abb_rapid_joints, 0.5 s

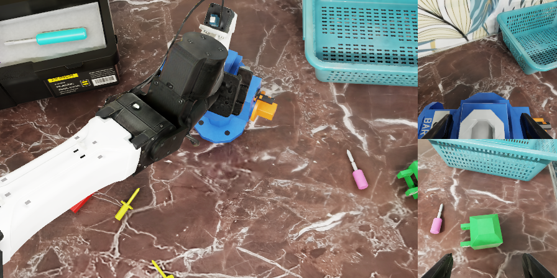R joints -39 49 21 -17 -36 -33, 248 -374 111, 80 11 -59, 15 -99 3, 75. L joints -41 105 79 -9 -14 -9, 428 -13 191, 75 -34 -56, -41 -91 0, 74. Camera 7 -2 857, 41 1 -91, 0 -100 -1
T_ROB_R: MoveAbsJ [-38.7,48.8,20.7,-17.1,-36.1,-32.9], vmax, fine, tool0;
T_ROB_R: g_MoveTo 75.1;
T_ROB_L: MoveAbsJ [-41.4,105.1,79.5,-9.3,-14.3,-9.5], vmax, fine, tool0;
T_ROB_L: g_MoveTo 74.3;

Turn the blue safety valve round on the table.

T_ROB_R: g_MoveTo 75.8;
T_ROB_L: MoveAbsJ [-41.4,105.1,79.6,-9.8,-14.3,-9.6], vmax, fine, tool0;
T_ROB_L: g_MoveTo 16.8;
